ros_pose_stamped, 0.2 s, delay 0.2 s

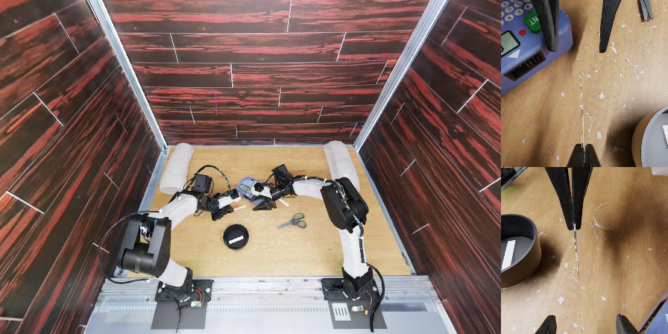R 322 41 64, -22 86 -46, 97 22 -5, 43. L 286 145 77, 17 -65 -74, -96 -27 2, 0. Camera -127 58 876, 63 0 -77, -1 -100 -1
right_pose: {position: {x: 0.3219, y: 0.0411, z: 0.0642}, orientation: {x: -0.546, y: -0.658, z: -0.306, w: 0.418}}
right_gripper: {position: 0.0433}
left_pose: {position: {x: 0.2860, y: 0.1449, z: 0.0774}, orientation: {x: 0.746, y: -0.562, z: 0.281, w: 0.222}}
left_gripper: {position: 0.0001}

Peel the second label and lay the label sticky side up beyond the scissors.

right_pose: {position: {x: 0.3074, y: 0.0656, z: 0.0791}, orientation: {x: -0.528, y: -0.668, z: -0.315, w: 0.420}}
right_gripper: {position: 0.0437}
left_pose: {position: {x: 0.2853, y: 0.1439, z: 0.0840}, orientation: {x: 0.738, y: -0.564, z: 0.286, w: 0.234}}
left_gripper: {position: 0.0000}
